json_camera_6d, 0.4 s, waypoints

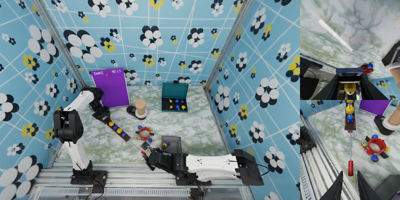R -22 315 732, -60 5 80, 62 -59 51, 32. L -296 142 868, 28 77 58, 62 -60 50, 40. Camera 880, 0 -63 -78
{"right": {"position": [-0.022, 0.315, 0.732], "rotation": [-0.497, -0.806, -0.323, 0.624, -0.590, 0.512], "gripper": 0.032}, "left": {"position": [-0.296, 0.142, 0.868], "rotation": [-0.733, -0.221, 0.644, 0.623, -0.600, 0.502], "gripper": 0.040}}

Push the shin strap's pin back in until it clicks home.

{"right": {"position": [-0.031, 0.324, 0.759], "rotation": [-0.504, -0.801, -0.323, 0.621, -0.597, 0.508], "gripper": 0.032}, "left": {"position": [-0.296, 0.142, 0.868], "rotation": [-0.732, -0.221, 0.644, 0.623, -0.600, 0.502], "gripper": 0.000}}
